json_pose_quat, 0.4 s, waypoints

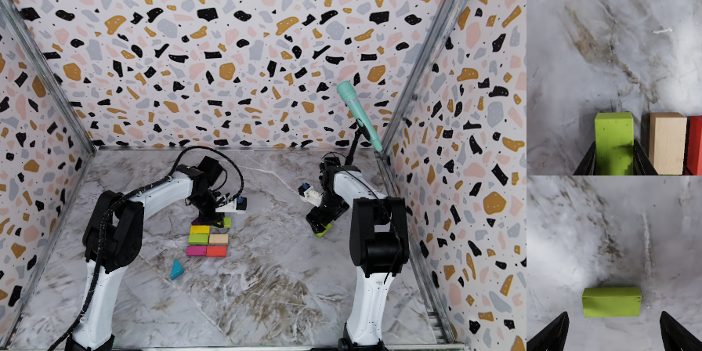R 389 -289 43, 4 0 -100, 66 -75 3, 83. L 400 42 35, 2 -32 -95, -100 -2 -2, 29. Camera -129 -63 897, 64 -3 -77, -2 -100 3
{"right": {"position": [0.389, -0.289, 0.043], "rotation": [0.008, 0.935, 0.353, 0.017], "gripper": 0.083}, "left": {"position": [0.400, 0.042, 0.035], "rotation": [0.106, 0.702, -0.693, 0.121], "gripper": 0.029}}

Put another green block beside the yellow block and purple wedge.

{"right": {"position": [0.384, -0.290, 0.020], "rotation": [0.001, 0.935, 0.353, 0.000]}, "left": {"position": [0.388, 0.049, 0.022], "rotation": [0.120, 0.697, -0.697, 0.117], "gripper": 0.018}}
